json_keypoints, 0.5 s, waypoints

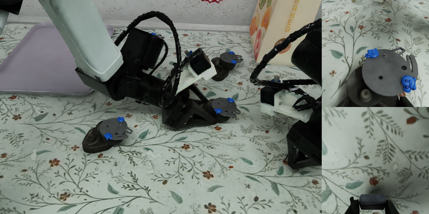R 169 -220 33, 11 7 -99, 60 -80 1, 29. L 306 -68 21, 4 -90 -44, -100 -4 -1, 54. Camera -141 37 413, 76 -2 -65, -1 -100 3
{"right": {"points": [155.7, -229.1, 152.4, 154.2, -200.8, 33.3, 183.4, -239.7, 33.6]}, "left": {"points": [301.1, 39.3, 73.3, 269.2, -69.9, 20.2, 342.9, -67.0, 21.2]}}

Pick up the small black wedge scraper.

{"right": {"points": [187.4, -286.0, 159.7, 181.1, -274.2, 40.0, 200.3, -279.7, 40.1]}, "left": {"points": [299.0, 38.2, 70.5, 285.8, -69.6, 16.8, 318.6, -68.6, 16.8]}}
